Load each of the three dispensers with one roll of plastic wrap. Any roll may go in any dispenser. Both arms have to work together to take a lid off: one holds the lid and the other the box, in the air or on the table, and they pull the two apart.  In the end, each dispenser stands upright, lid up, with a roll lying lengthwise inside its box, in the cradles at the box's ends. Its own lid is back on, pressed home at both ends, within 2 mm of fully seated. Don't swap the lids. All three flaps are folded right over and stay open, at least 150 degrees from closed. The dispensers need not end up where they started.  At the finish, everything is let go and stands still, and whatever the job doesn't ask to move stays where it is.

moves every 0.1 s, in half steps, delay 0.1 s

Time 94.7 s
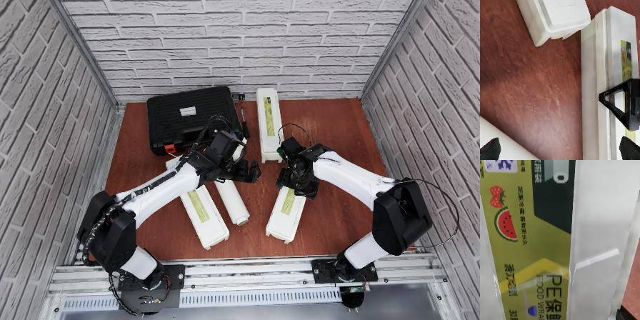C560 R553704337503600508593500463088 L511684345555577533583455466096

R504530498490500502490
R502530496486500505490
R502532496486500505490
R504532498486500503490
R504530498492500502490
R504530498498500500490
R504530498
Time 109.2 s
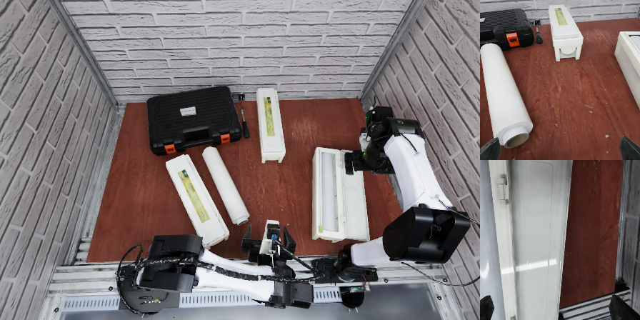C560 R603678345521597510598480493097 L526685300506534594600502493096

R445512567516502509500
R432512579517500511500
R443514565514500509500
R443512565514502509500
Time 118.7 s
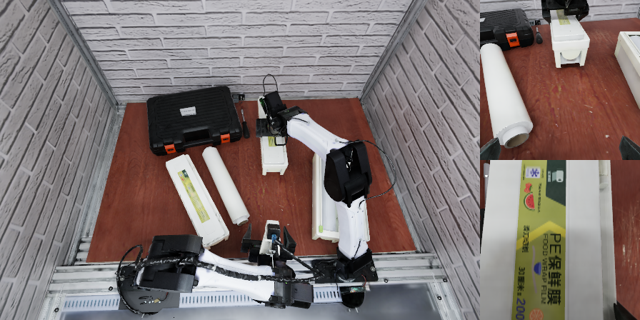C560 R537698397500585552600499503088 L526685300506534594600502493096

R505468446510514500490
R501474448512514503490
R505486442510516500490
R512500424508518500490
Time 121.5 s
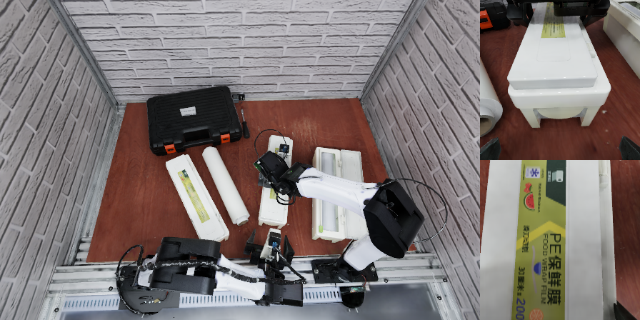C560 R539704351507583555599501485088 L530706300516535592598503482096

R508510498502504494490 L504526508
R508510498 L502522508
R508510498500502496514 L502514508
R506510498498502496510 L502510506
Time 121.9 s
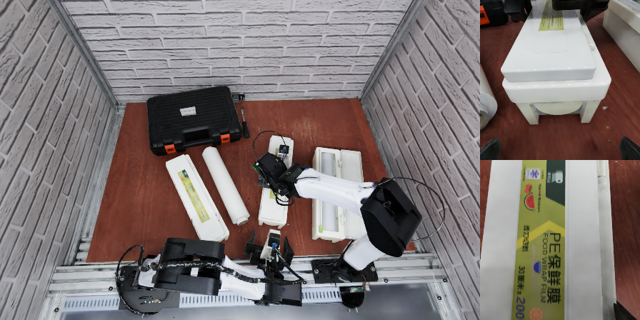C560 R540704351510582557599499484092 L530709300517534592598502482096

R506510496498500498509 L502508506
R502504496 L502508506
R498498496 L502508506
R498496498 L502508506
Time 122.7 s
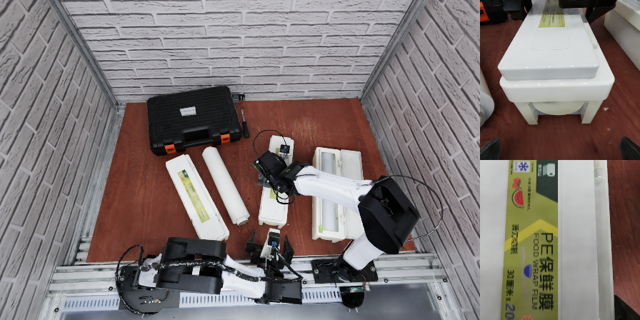C560 R540704353509587549598500481096 L531710301516535592598501482096

R497508478442494507500
R499512470438492507500
R498508468435492509500
R498504468435492509500
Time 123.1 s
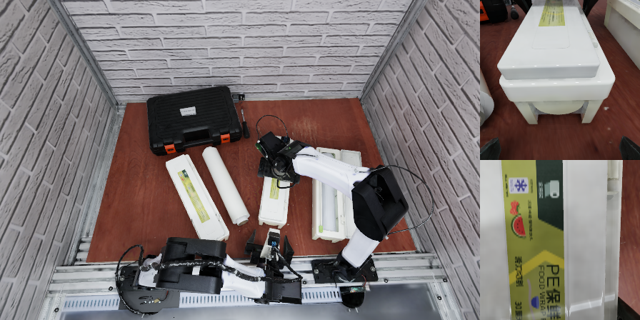C560 R540704354505596526598500481096 L531710301516535592598501482096

R498502466452492508500
R500504464466492504500
R502502464478492501500
R499500474484494501500
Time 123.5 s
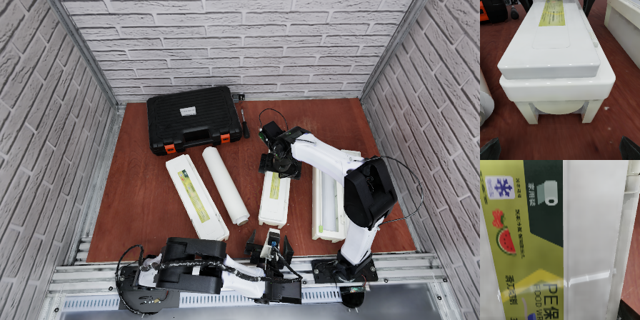C560 R540704352503599511598500481096 L531710301516535592598502482096

R497500484488496501500
R497500488492496502500
R496500492494496502500
R498500496
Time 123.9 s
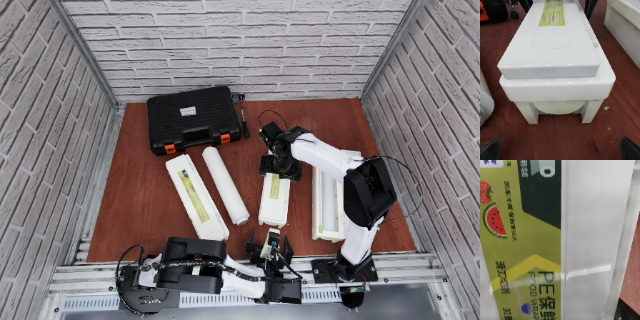C560 R540704350502600507599499483096 L531710301516535592598502482096

hold
hold
hold
hold
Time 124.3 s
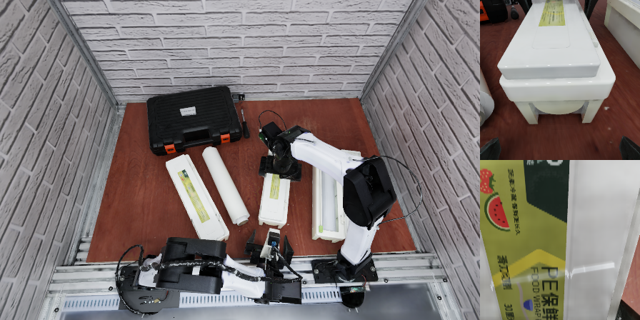C560 R540704350501600506599500484096 L531710301516535592598502482096

R500500502500502500460 L501510514
R500500502500502500460 L505520528
R500500502500502500460 L509524553
R500500500500500500460 L519526569500498498500
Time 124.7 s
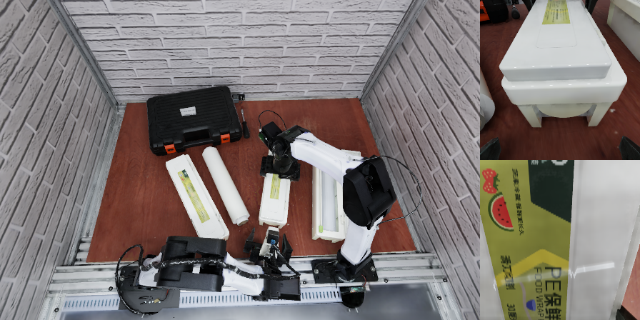C560 R539704350501600506599500484088 L529712305515535593599503483096

R500500500500500500460 L523518559
L528508545
L521502525500504496500
L515502517
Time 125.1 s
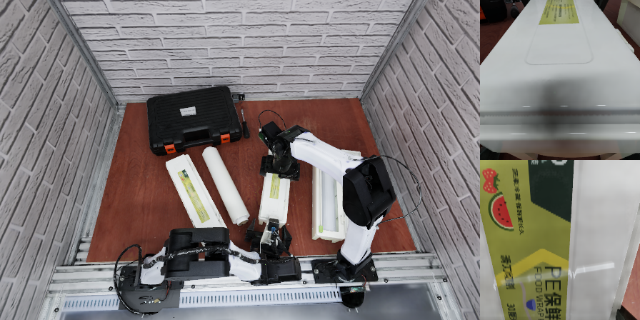C560 R539704350501600506599500484088 L531714314513535593599503485097

L512504505
L510504496
L506504494
L506504496
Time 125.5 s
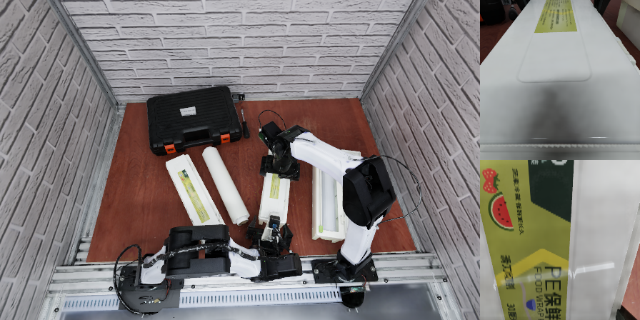C560 R539704350501600506599500484088 L532714314514535593599503484097

L506504496
L506504496
L506504496500502498460
L506504498500502498460
L502502500500500498460
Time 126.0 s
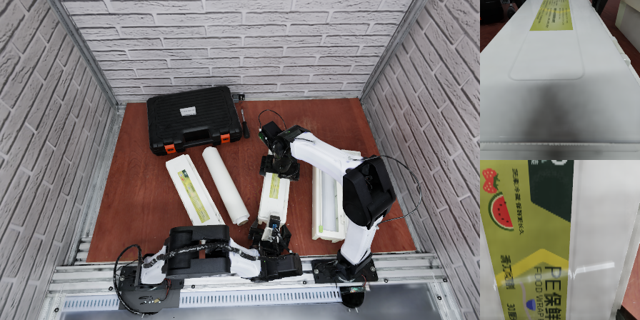C560 R539704351501600506599500483088 L532714314514535592599502484084

L500502500500500500460
L500502500500500500460
hold
hold
R502496498502500510490 L500506500
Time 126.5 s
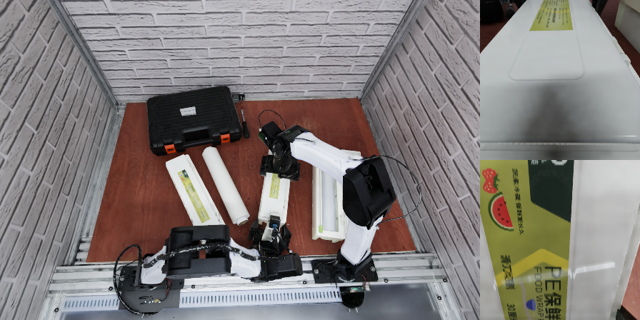C560 R539704351501600506599500483088 L532714314515535592599502484083

R500494498503498518490 L500508500
R500488496505498528490 L498512500
R498486498506498534490 L498516500
R496480500507496530490 L498520498
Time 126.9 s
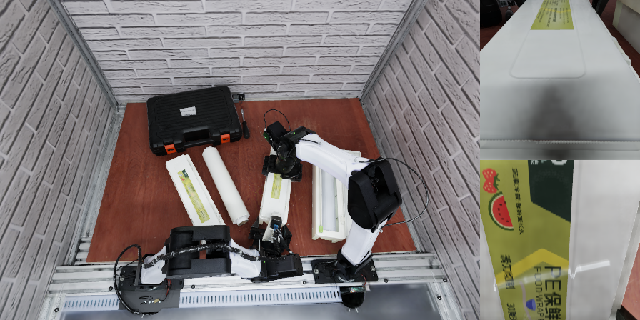C560 R541703350493599508598508482088 L533714314515534593598505482083

R496476500505494522490 L496522498
R496476500501496512490 L494520498
R496474500502496504490 L494520498
R496472506502498496490 L494520498
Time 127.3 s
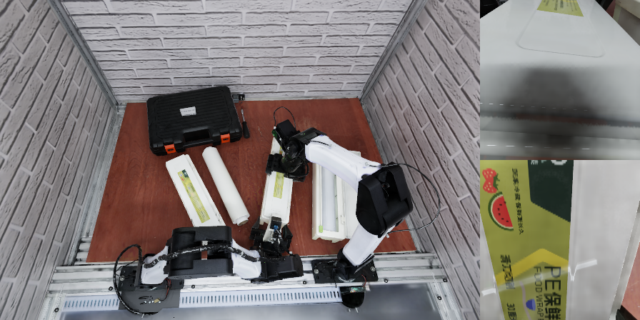C560 R541702350486599508597515483088 L533714314516533593599502483083

R497468512500498490490 L494518498
R499474520499500482490 L494518498
R495488526499500476490 L494516498
R505480522499500478490 L494514498496502504490
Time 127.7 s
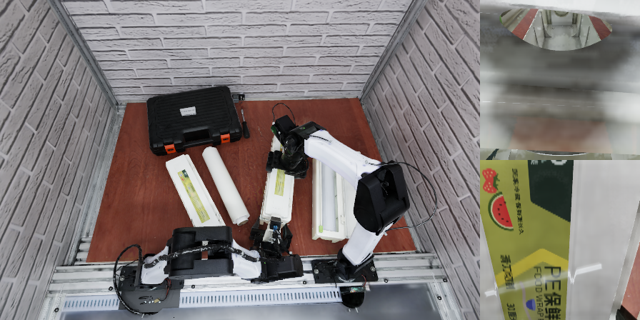C560 R541698352493600505598508484088 L533714314515532593599500484083

R515466517503502484490 L494510498496502506490
R523454515504504490490 L494506498496502506490
R519462515506504494490 L494508498496502506490
R517464515506504496490 L494508498496502506490
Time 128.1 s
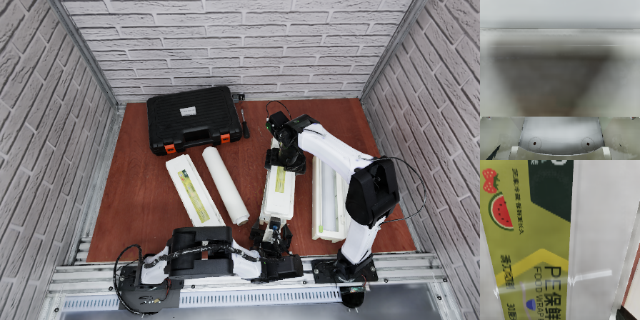C560 R543695352500600503599501485088 L533714314515532593599500484083

R515466517508504498490 L494508498496502506490
R513464519508502498490 L494508498496502506490
R511464521510502500490 L494508498496502506490
R511466521510502500490 L494506498496502506490
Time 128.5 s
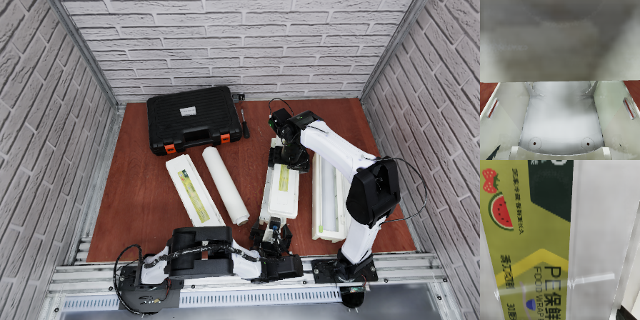C560 R545693352502600501599499486088 L533714314515532593599500484083

R511468519510504500490 L494506498496502506490
R511466519512504501490 L494506498496502506490
R507466520512504503490 L496506498496502506490
R503470520512504503490 L496506498496502504490
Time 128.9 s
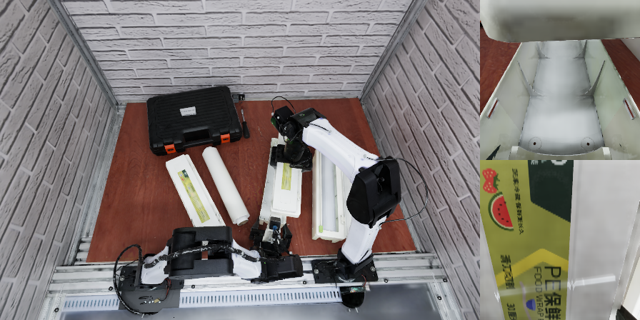C560 R547691352503600500599497486088 L533714314515532593599500484083

R499470520514504505490 L496506498496502504490
R497474520514504505490 L496506498496502504490
R497474518514504505490 L496506498496502504490
R497474518514504505490 L496506498496502504490
R497476518512504505490 L496506498496502504490
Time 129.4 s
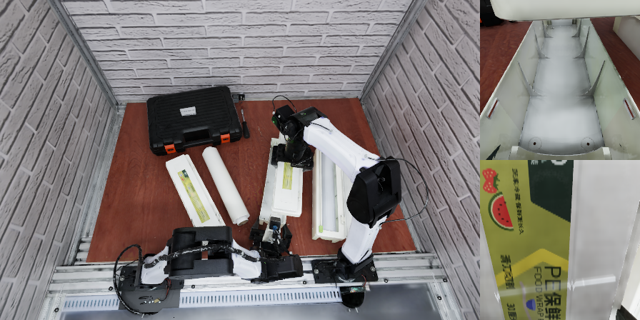C560 R548690352503600502599498485088 L533714314515532593599501484083

R497480518512502503490 L496506498
R497488514508502502490 L496506498
R498498508 L496506498
R498502504 L496506498
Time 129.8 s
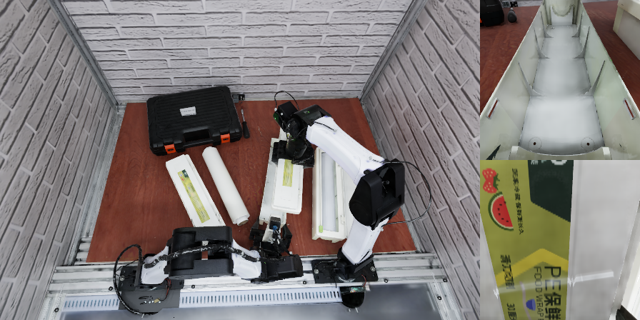C560 R548687354502600505599499485088 L533714314515532593599501484083

L496506498
L496506498
L496506498
L496506498
R518502497 L496506498496502504514
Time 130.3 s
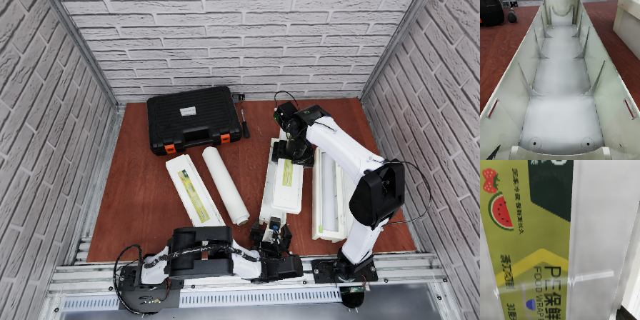C560 R548687354501600506599499484088 L533714314515532593599501484083

R538500496 L496506498496502504514
R565500491498496500490 L495502486496502504513
R583502484498492500490 L499480476
R585504480496488500490 L500470468
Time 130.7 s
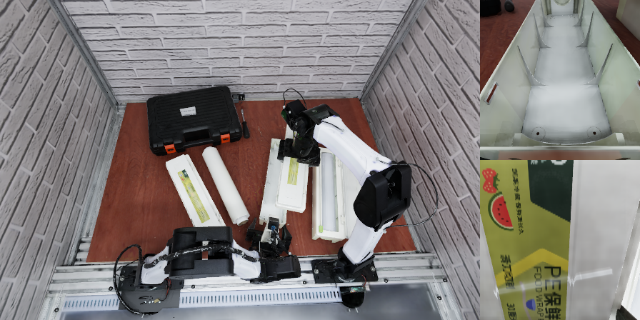C560 R556686355501600507598500481088 L531717313515537592599501484096

R583506478496486500490 L498450462502500502500
R579506482496484500490 L498430460496502502500
R579508480496484502490 L496412462492502502500
R579508480496484502490 L501388482488500495500
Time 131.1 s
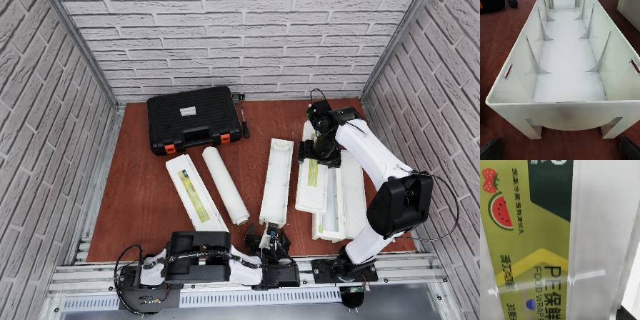C560 R572686353502600507598499482088 L529715307513542590598506483096

R579508480496482502490 L506370500484498493500
R575508480496482502490 L505364512480496493500
R563508483496482504490 L488378531476490493500
R551510482494482504490 L468396548474482493500
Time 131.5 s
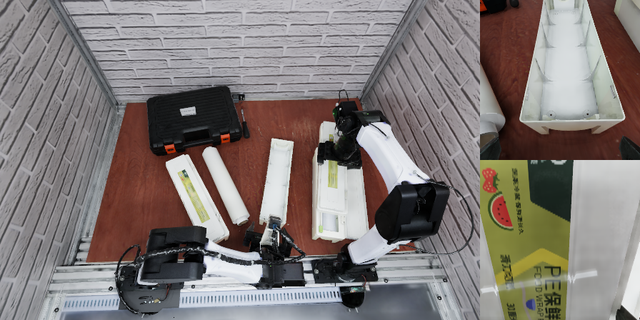C560 R587685352504600508599498483088 L529701307512553584599503484096

R525512485494484506490 L470428539482486495500
R505512486494484506490 L464442542482484493500
R491512486494488506490 L462450546481480489500
R489512487496490506490 L472446543487482485500
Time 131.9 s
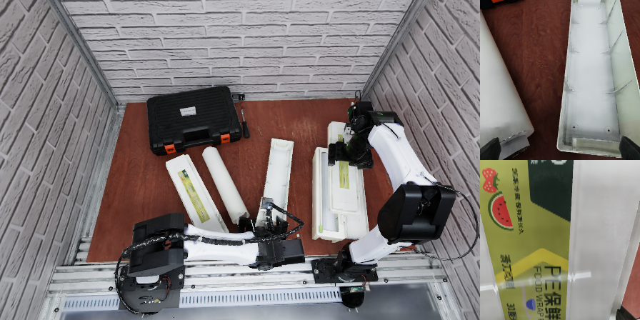C560 R592685352503600508599498487088 L520699313500565576600506494096

R487512487496492506490 L469438555487478481500
R489512487496492506490 L469438557485476481500
R491510490496494504490 L480440547489482481500
R494506494 L473440555489478481500
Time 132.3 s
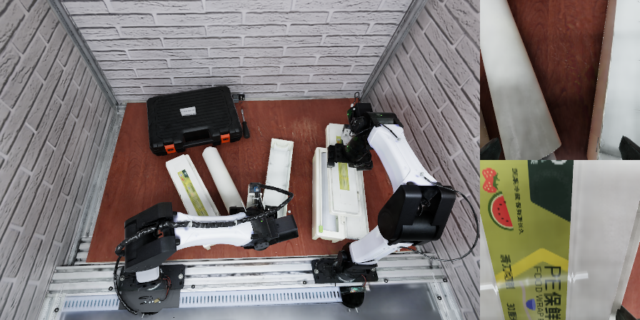C560 R591686351501600506599499489088 L512697322490575566599504510096

R496502498 L467440556487478481500
L476440549491482482500
L469438557489480483500
L469440557489482483500
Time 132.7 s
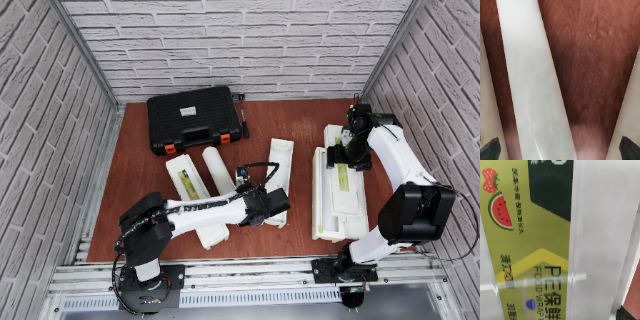C560 R591686350501600506600500490088 L504696328484582554597504523096

L477442551491484484500
L475448551493486488500
L480452543494490490500
L484456541496492492500
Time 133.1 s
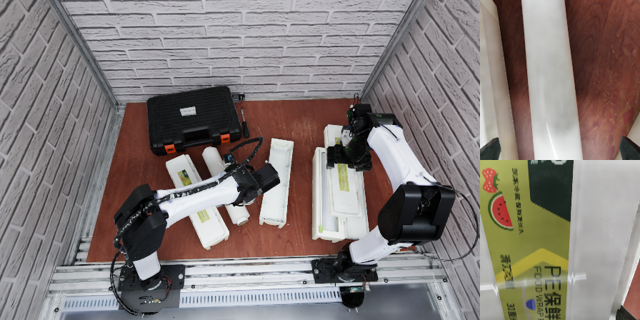C560 R591686350501600506600500490088 L498693335482588543593502536096

L486462539498494494500
L490468536500498496500
L499470530
L501470530504502496500
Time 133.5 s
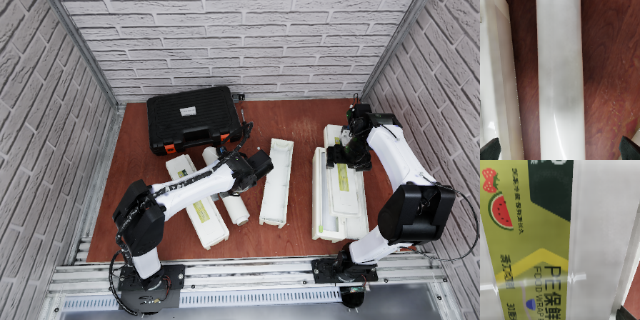C560 R590686350501600506600500490088 L494692337481592535591503541096

L502468532506502496500
L500466536506500496500
L498466536508500496500
L498466536508500496500
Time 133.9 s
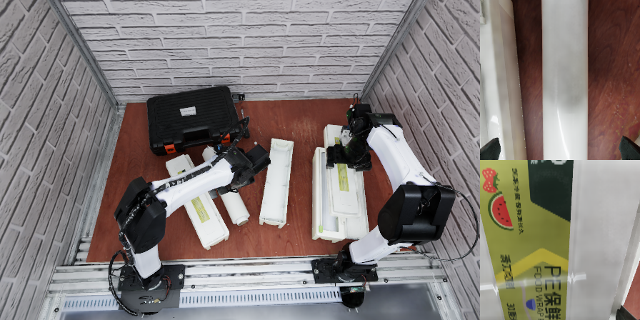C560 R590686350501600506600500490088 L493692339480593532590504544096

L500468532510502496500
L507468528510504498500
L509470524512506499500
L511470525514506499500
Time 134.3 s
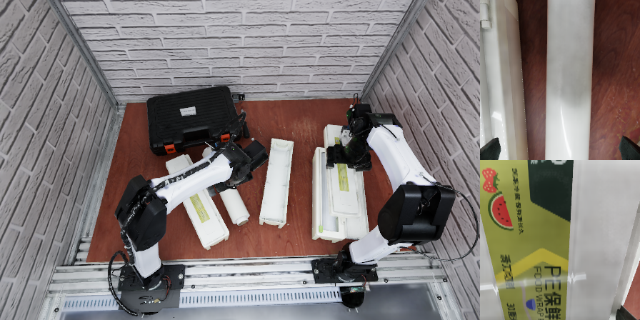C560 R590686350501600506600500490088 L492692340480593529589505545096

L509470524514506497500
L509470524514506497500
L509470524514506497500
L507474522514504497500
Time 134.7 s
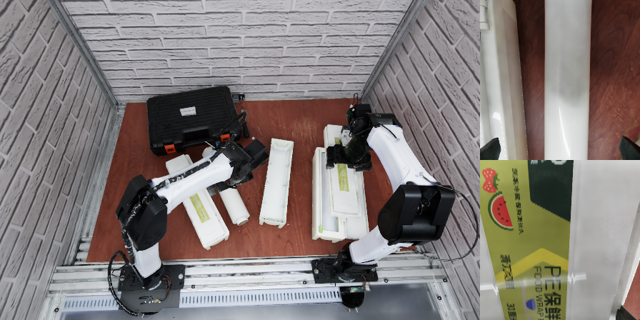C560 R590686350501600506600500490088 L493690341481593531590504544096

L503480516512502499500
L500484510508500498500
L500486506
L500488502
